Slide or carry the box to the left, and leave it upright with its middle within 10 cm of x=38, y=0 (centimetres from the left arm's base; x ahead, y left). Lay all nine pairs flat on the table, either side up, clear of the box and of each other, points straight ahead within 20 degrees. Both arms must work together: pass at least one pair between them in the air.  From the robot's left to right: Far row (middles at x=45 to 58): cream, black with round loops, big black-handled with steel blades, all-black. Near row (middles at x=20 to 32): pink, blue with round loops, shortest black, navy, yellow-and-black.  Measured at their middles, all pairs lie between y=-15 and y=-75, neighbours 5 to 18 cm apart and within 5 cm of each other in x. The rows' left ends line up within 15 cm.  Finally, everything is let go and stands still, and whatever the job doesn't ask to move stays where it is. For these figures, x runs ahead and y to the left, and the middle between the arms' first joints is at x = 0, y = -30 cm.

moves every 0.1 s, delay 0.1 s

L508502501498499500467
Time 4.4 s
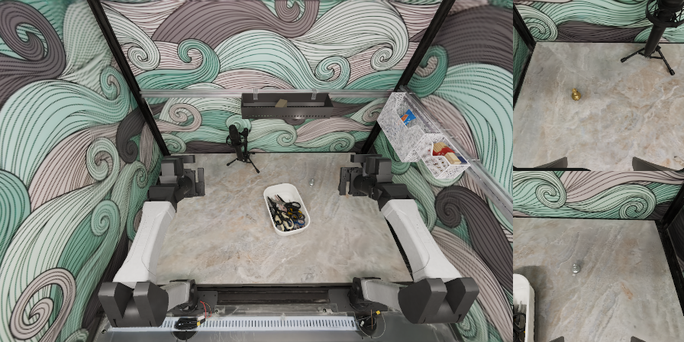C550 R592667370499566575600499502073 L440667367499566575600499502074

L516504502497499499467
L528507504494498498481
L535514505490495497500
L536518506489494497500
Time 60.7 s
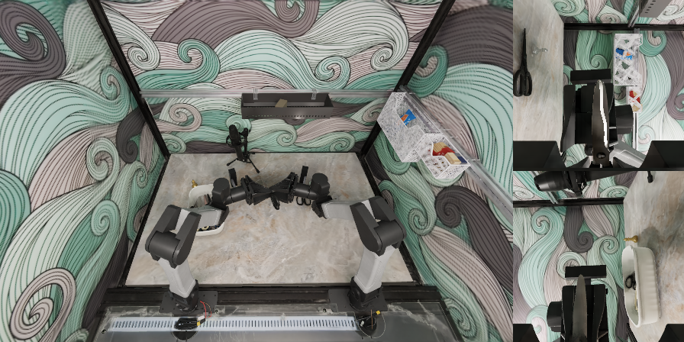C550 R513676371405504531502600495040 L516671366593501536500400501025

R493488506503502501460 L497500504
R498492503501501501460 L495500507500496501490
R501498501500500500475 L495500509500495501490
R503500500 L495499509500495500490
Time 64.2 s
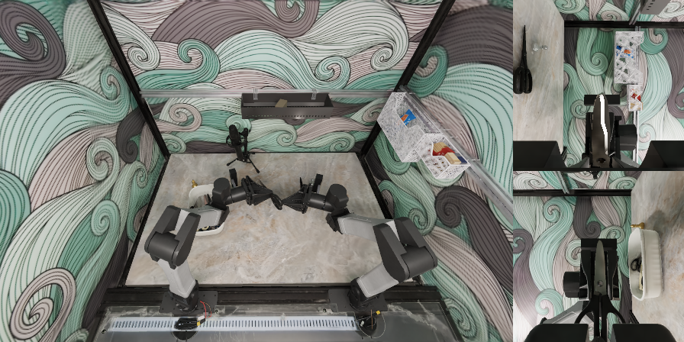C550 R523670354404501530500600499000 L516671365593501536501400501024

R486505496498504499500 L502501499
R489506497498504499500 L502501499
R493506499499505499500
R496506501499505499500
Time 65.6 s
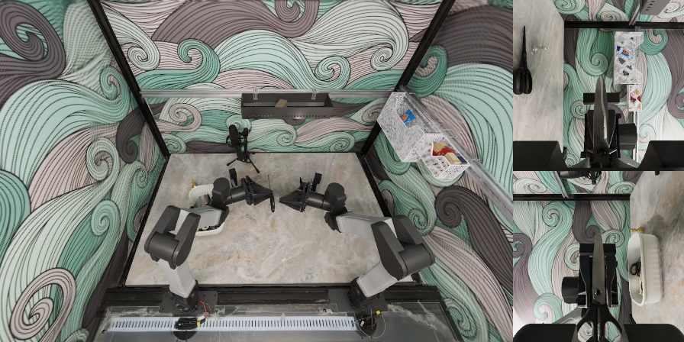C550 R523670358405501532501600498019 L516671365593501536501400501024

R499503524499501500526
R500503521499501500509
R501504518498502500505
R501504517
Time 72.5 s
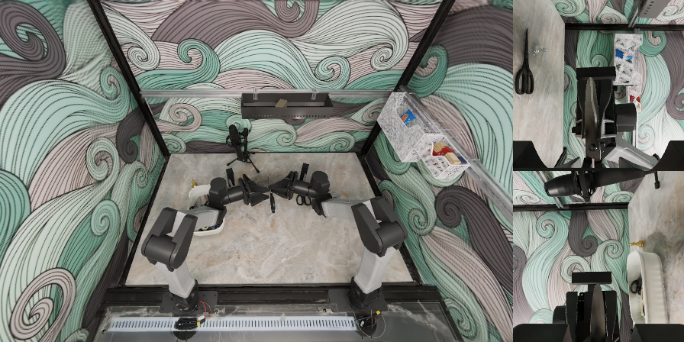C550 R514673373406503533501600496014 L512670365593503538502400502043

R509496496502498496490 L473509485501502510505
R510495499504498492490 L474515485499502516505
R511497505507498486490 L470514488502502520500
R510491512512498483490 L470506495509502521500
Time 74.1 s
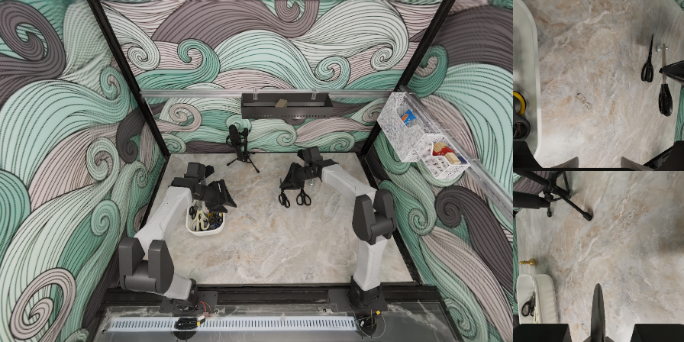C550 R529694389441574532577564495014 L475683355555577532579439511048

R508513528509498472490 L460513503503498530500
R509513527508498472490 L460513502502498530500
R509513527507498472490 L459513500501498530500
R510512527507499472490 L461512498500499530500
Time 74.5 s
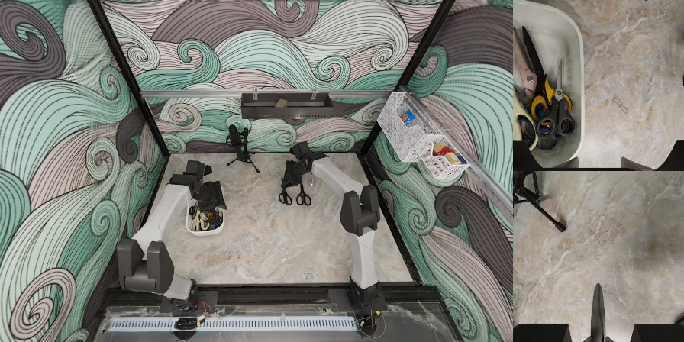C550 R532700395463587533592540498014 L464686354532589533592463512048

R510513527507499473490 L463509499501499529500
R509514526507499473490 L464507500501499528500
R506517523507499479490 L470504502501499522500
R502518520506498485490 L477502502501499517500
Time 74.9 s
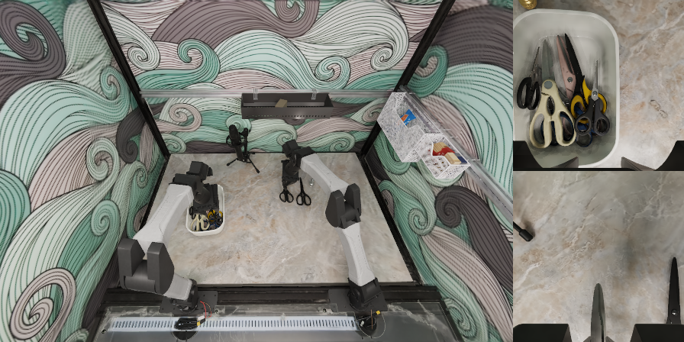C550 R535707402486593534599515500014 L455689353508594532598487512048

R500516514505498489490 L484501502501499512500
R498508511504498493490 L489501501500499508500
R495505507504498496490 L493500500500499505500
R492503507504498498490 L496500500500500504500
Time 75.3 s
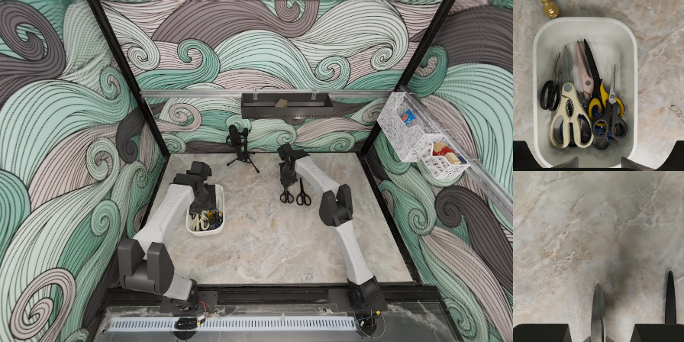C550 R538714406497593536600504500014 L451689354498594533599497513048

R491504505503498499490 L497500500500500503500
R492508501 L498500500
R492510501 L498500500
R492511499
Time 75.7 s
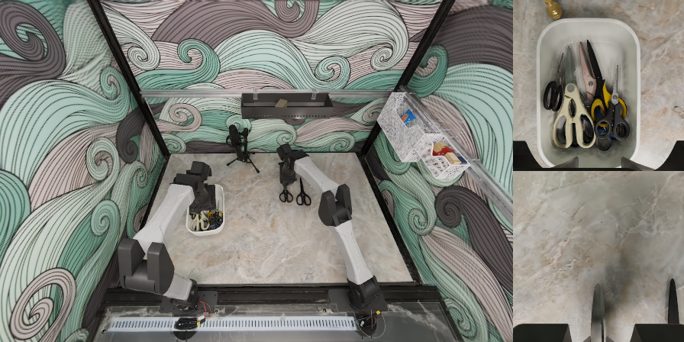C550 R537715408497592539600504500014 L451689354497594534599499513048

R493512498
R494513496499498498490
R494512495499497498490
R494509495499497498490
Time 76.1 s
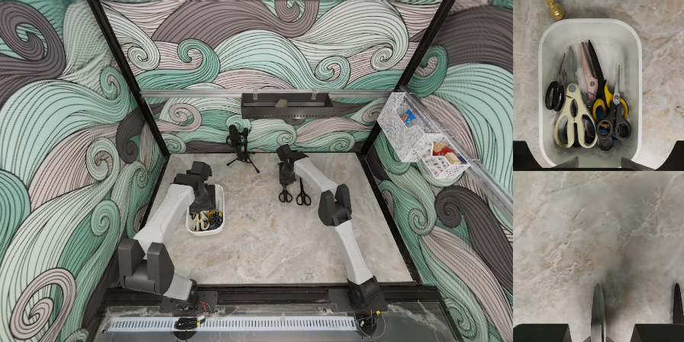C550 R537717409496592540600504500014 L450689354495594534599500513048

R494506495499498498490
R494503496
R494503496
R494503496
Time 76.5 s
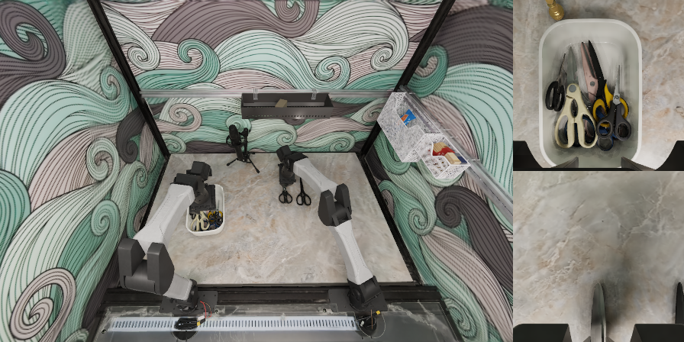C550 R537718408497592539600504500014 L450689354495594534599500513048

R495503497
R497503498
R500503499
hold
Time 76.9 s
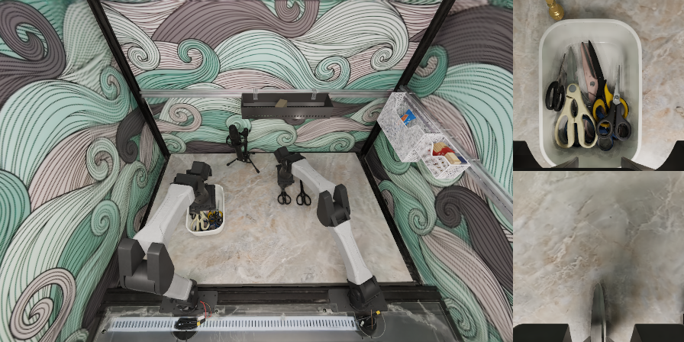C550 R535719407497592539600503501014 L450689354495594534599500513048

R501498501
R501498501
R500498501
R500498501
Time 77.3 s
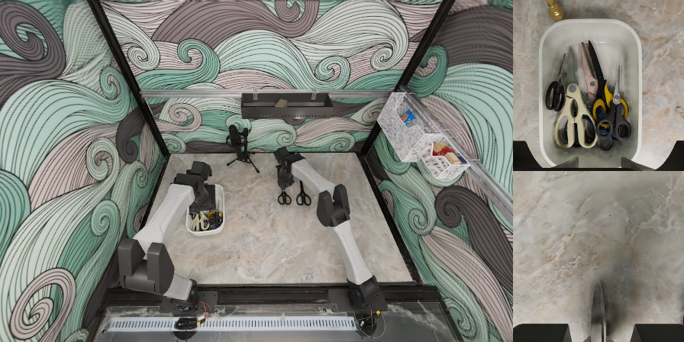C550 R535719407497592539600502501014 L450689354495594534599500513048

R500498502
R500498502
R500498501
R500498502
R500498502500500501520 L503511502498502499487
R500498501500500501520 L506522505497503499487
R499498501501499501518 L512532513498505498500
L514539515497507497500
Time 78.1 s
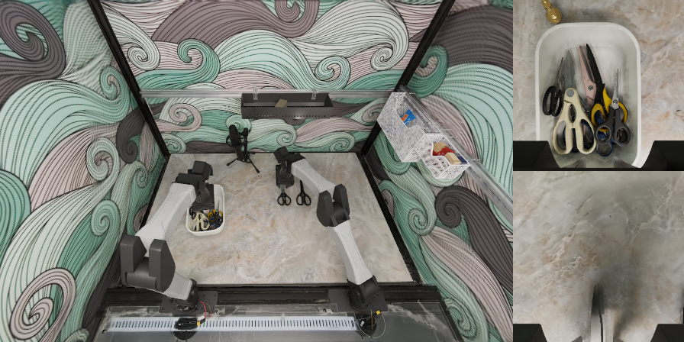C550 R535719407497592539600502502034 L451691357496594535599500511034

L512536508495507497500
R499497500 L511536506495506498500
R498494502501500501500 L511536507496506498500
R497485504503500502500 L508536504495505498500
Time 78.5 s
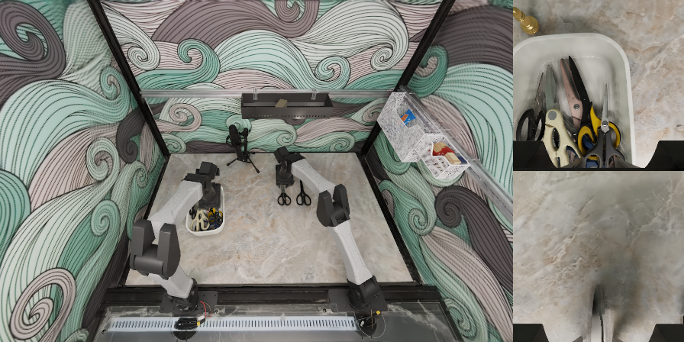C550 R535719408497592539600502502032 L455700364499593536600499505035

R496475506505500503500 L504536496493503499500
R497469504504500503500 L502529492493502499500
R498465501504500502500 L501522491494501499500
R498465502505500503500 L501518491495501499500
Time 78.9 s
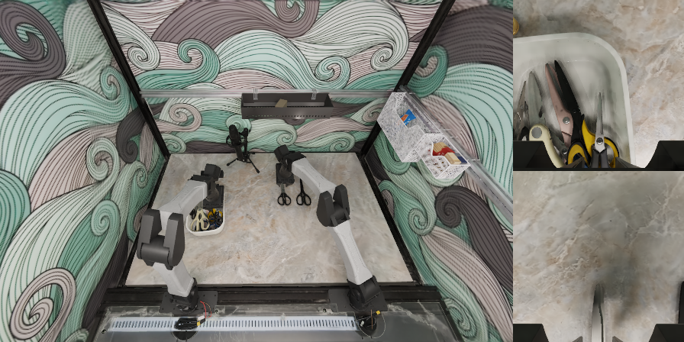C550 R535716408497592540600502502032 L456707366500594533600499503035

R500468500505500502500 L501517491496500499500
R499470500505500503500 L501515491496500499500
R499467500505500503500 L500514490495500499500
R500465499505500503500 L500513491495500499500
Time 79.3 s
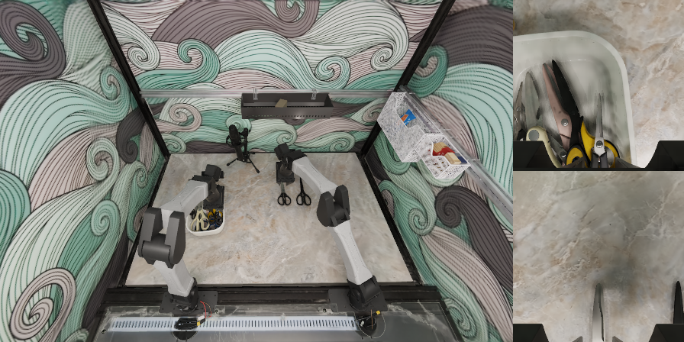C550 R535713408497591540600503502032 L456709367500595533600499502035

R500466499505500503500 L500512491495500499500
R499467500505500503500 L501511491495500499500
R499469500505500503500 L500509492496500499500
R499472500505500502500 L500507494496500499500
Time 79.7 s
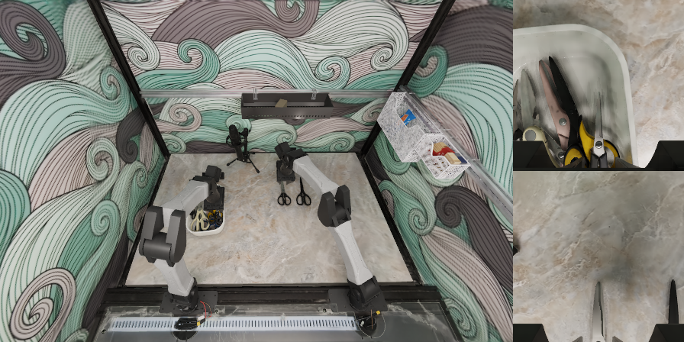C550 R535711408496591541600503502032 L456710366501595530600499502035

R499472501505500503500 L500504496
R499472501505500503500 L499501498
R499473501504500503500 L498500502501500501500
R499477500504500502500 L498500505502499502500
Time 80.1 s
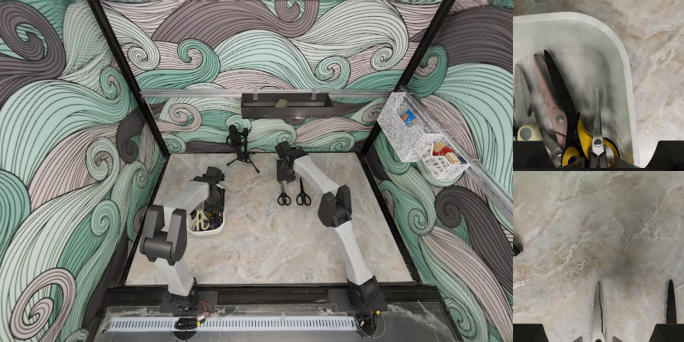C550 R535709408496591542600504502032 L457712365501596528600498502035

R499486501 L498500505
R499495501 L497500505
L497500505
R500504500 L497500505
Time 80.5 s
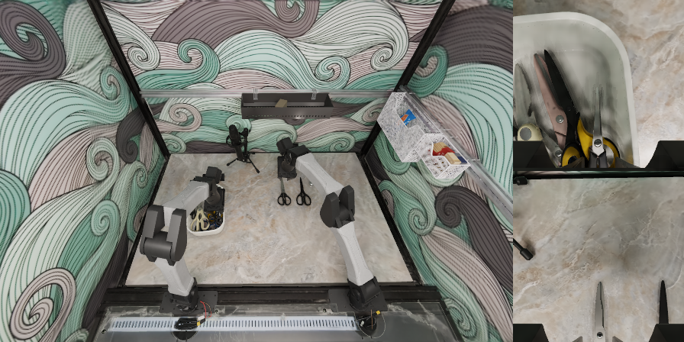C550 R535703408494589545600505502032 L457712365501596528600498502035

R500504501 L497500505
R500504500 L498500504
R500504500 L498500504
R500503500 L498500504
R500504500 L497500503
R500504500 L498500503
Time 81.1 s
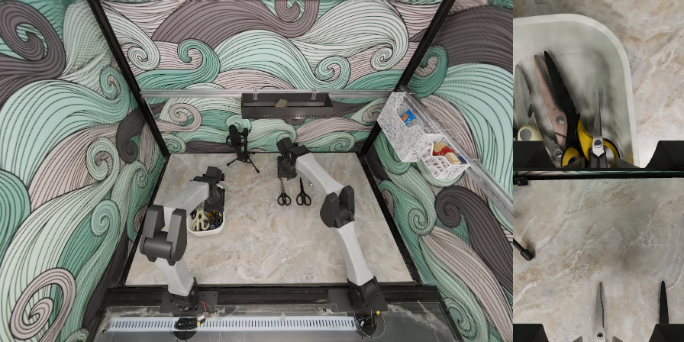C550 R535703408494589545600505502032 L457712365501596529600498502035

R500503500 L498500502
R500503500 L498500502
R500503500 L498500502
R500503500 L498500501
R500503500
R500503500 L499500501501500501466
R500503500 L499500500500500501466
R500503500 L501499498499501499481
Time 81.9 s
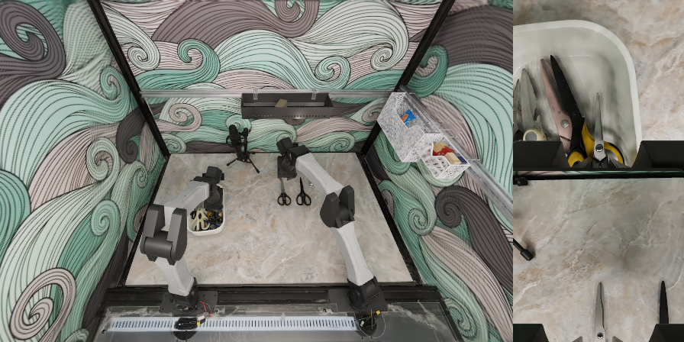C550 R535703408494589545600505502032 L455712367498595530600501503020

R500503500 L503499497499501497483
R500503500 L504499497499501498483
R500503500 L504499497499501498483
R508502490497500499508 L503493498501501498490
R517502480494500497508 L503487500503501497490
R527498471494500497500 L503478501505501497490
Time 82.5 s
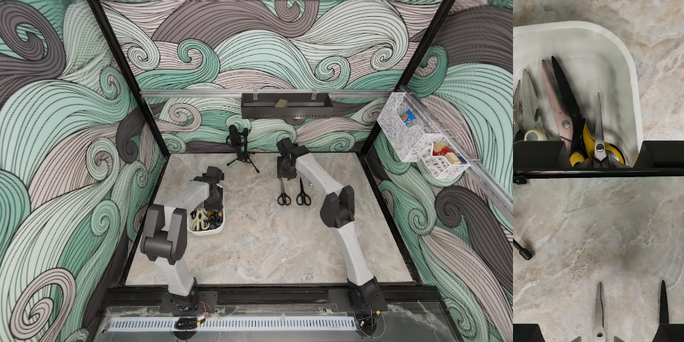C550 R535705407495590543600504502038 L455712367498595531600501503019

R533482470497500498500 L503470503507501497490
R537467473 L504462506510501496490
R527465484504500502500 L504464510511501496490
R528468484505499502500 L503457513513500496490
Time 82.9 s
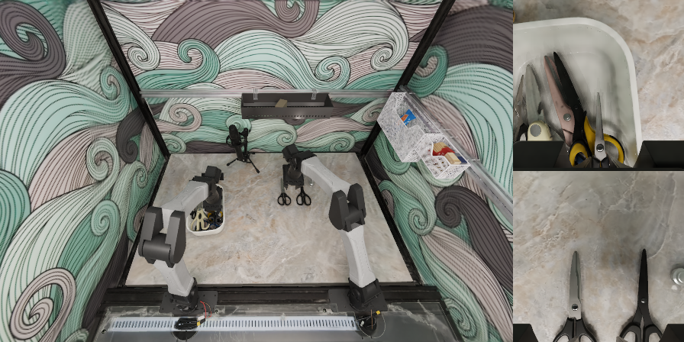C550 R545706397499593536600500501041 L455709365498595531600501503019

R530475481504498501500 L502452513514500496490
R534479476 L500449514515500496490
R537476477503499501500 L503447515514499497490
R538474477505499501500 L505449515512499498490
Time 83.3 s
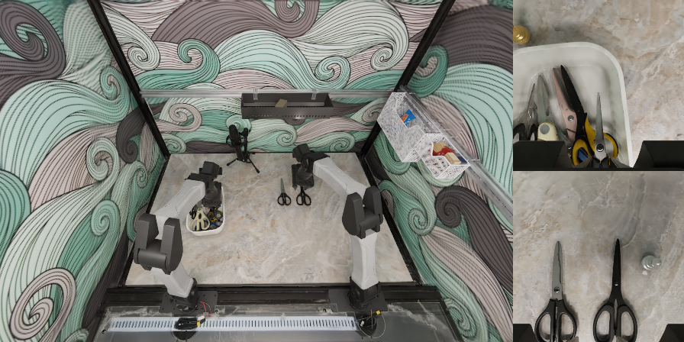C550 R554701392499593538600501501041 L456700367500592538600499503019

R537474475505498501500 L507452514511498499490
R537475474504498500500 L515460512507496498490
R537478474503498500500 L523468509504494498490
R538480473503498500500 L528476509501492498490
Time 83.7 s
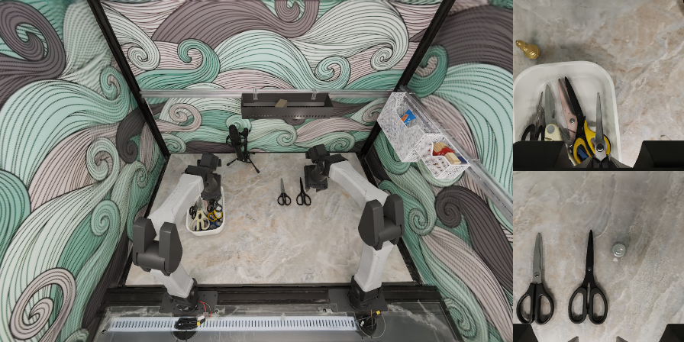C550 R566695385499591541600501500041 L458690370501591542600497504019

R538481472503498500500 L528486502495490499490
R537481472503497500500 L526491495492488500490
R536481472502497499500 L526490493492487500490
R525487478502497499500 L519489498497490500490
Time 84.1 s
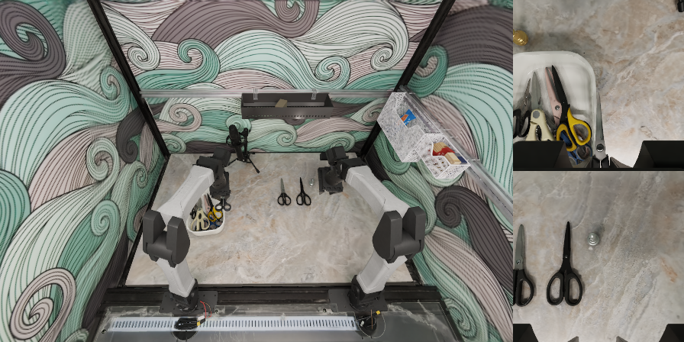C550 R578690378499591542600501500041 L467687367498595531599499511019

R523490476500497499500 L513492500499492499490
R522493474499497499500 L508495497498494500490
R523492473 L507496495497495500490
R521491476 L508496497498496500490
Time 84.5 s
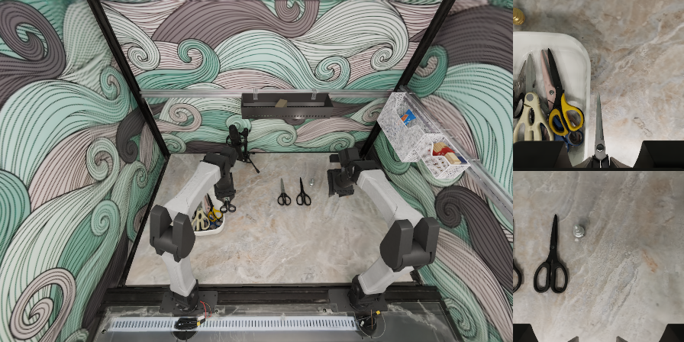C550 R586687373500591542600500500041 L471687365495597523598501518019

R516492479500498500500 L508495499499497500490
R512495483 L506494500
R509497484 L505494502
R508498484498498500500 L504493503503499499490
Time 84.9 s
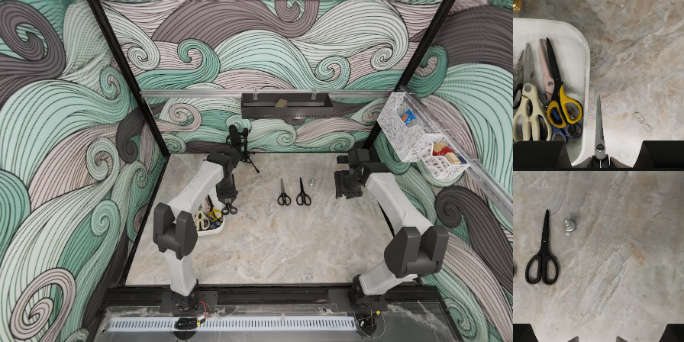C550 R591685369500591542600500501041 L472688363494598519598502520019

R508497483 L503493503
R508496484 L503493503
R508496485 L503494503
R508496484500499500500 L502495502
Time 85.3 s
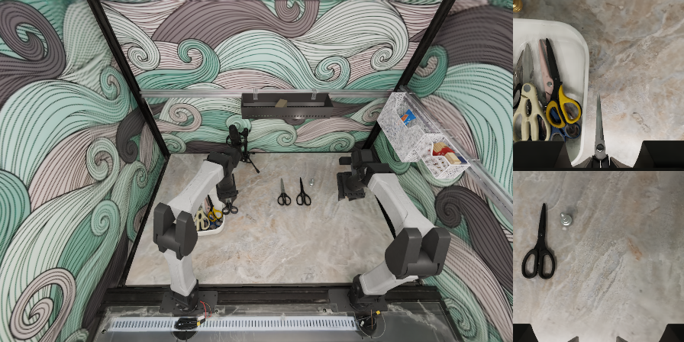C550 R593684367499591540600500501041 L472687363494598520598501521019

R506498485 L501496501
R504499488 L499497501
R502499489 L499498500
R502498489 L499498500
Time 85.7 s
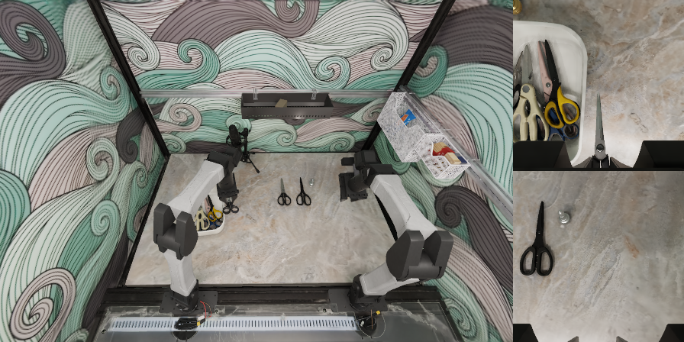C550 R594684366499592540600500502041 L473686364495598521598501521019

R502499489 L499498500
R502498490
R502498493
R501499496
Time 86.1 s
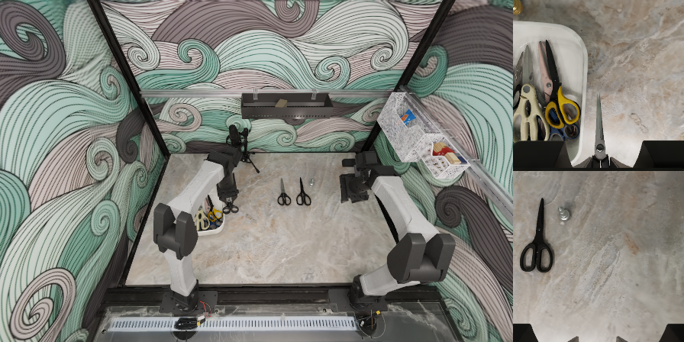C550 R594684364499592540600500502041 L473686364494598521598501521019

R500501498
hold
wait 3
L503502501500501500490
L507507501499502500490
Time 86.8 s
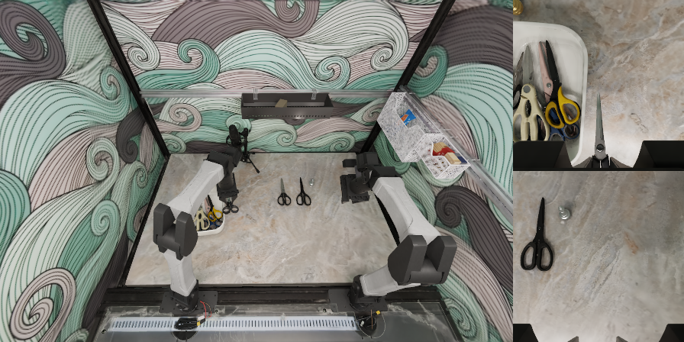C550 R594683363499592540600500502041 L473686364494598521598501521019

L517517508499504500490
L525526513499506501490
L521527511498505501490
L521531515498505501490
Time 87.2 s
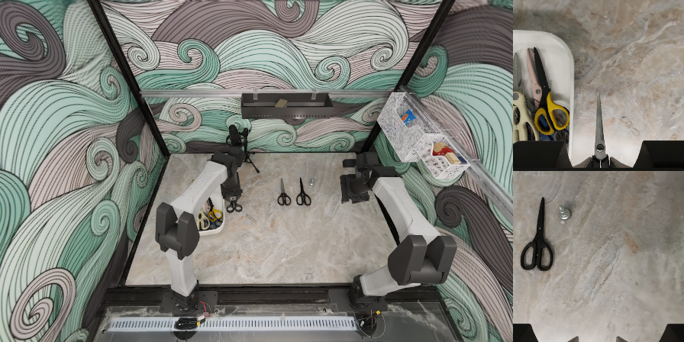C550 R594683363499592540600500502041 L478688366497597525599499517019

L522531521500505500490
L526534525501506500490
L528535526502507500490
L528535526502507500490
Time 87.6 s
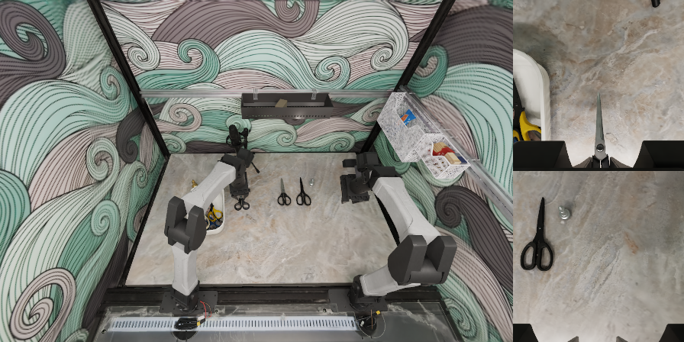C550 R594683363499592540600500502041 L485694374500595530599496513019

L528534526503507500490
L519528518501506501490
L519530517501506501490
L522531522502506501490
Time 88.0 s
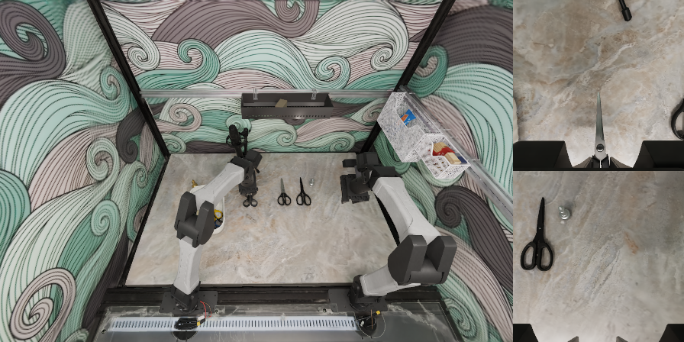C550 R594683363499592540600500502041 L494700381504593536600493507019

L527535527503506500490
L519533517500505501490
L518536516500504502490
L520537520501504501490
